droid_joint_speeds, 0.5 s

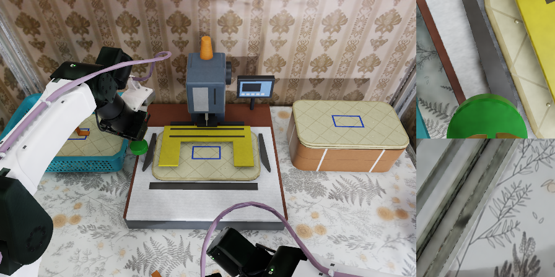R joints 53 93 47 -22 -38 -56, 104 21 59, -33 59 -73, 88 48 -1, 92. L joints -15 125 124 -68 3 8, 490 190 168, 34 -13 -93, -35 -94 1, 0. Camera 8 -4 704, 66 3 -75, 2 -100 -2

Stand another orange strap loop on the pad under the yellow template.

[0.03, 0.08, -0.03, 0.12, 0.02, 0.04, 0.00, 0.00, 0.00, 0.00, 0.00, 0.00, 0.00, 1.00]
